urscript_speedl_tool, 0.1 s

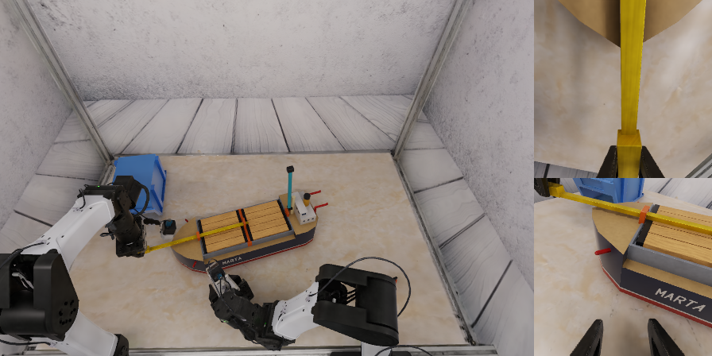R -133 803 330, -55 43 72, 78 -6 62, 43. L -358 762 405, -2 100 1, 31 1 -95, 16. Camera 865, 0 75 66, 100 1 0

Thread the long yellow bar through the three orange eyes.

speedl(in_tool([0.000, 0.000, 0.000, 0.00, 0.00, 0.00]), a=5) # right
rq_move(137) # right
speedl(in_tool([0.002, -0.004, -0.002, 0.00, 0.00, 0.00]), a=5) # left
rq_move(255) # left
